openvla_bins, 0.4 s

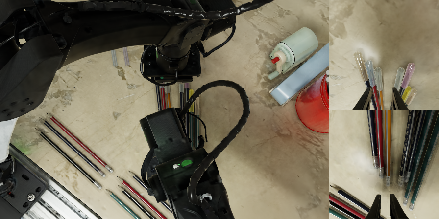R 18 123 719, -4 15 99, 100 -6 5, 15. L 11 -62 757, -3 34 94, 100 -3 5, 29. Camera 756, 0 -23 -97

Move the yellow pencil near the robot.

127 128 128 128 128 128 41 128 129 129 128 128 128 84
